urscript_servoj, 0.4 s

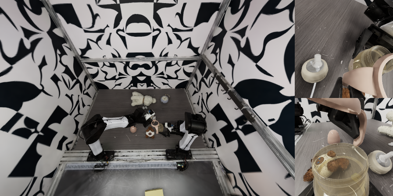R joints -13 103 15 9 -83 -78, 199 -179 53, 24 96 -12, 97 -24 0, 67. L joints -50 103 57 9 20 0, 245 -105 104, 16 -79 -59, -91 -36 23, 9. Camera -135 -57 893, 64 -1 -77, -2 -100 0
servoj([-0.2187, 1.7991, 0.2639, 0.1576, -1.4446, -1.3678]) # right
rq_move(75) # right
servoj([-0.8751, 1.8042, 0.9994, 0.1621, 0.3524, 0.0013]) # left
rq_move(232) # left

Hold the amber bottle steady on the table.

servoj([-0.2188, 1.7991, 0.2634, 0.1589, -1.4448, -1.3678]) # right
rq_move(103) # right
servoj([-0.8318, 1.9553, 1.0540, 0.4051, 0.5783, 0.3372]) # left
rq_move(255) # left
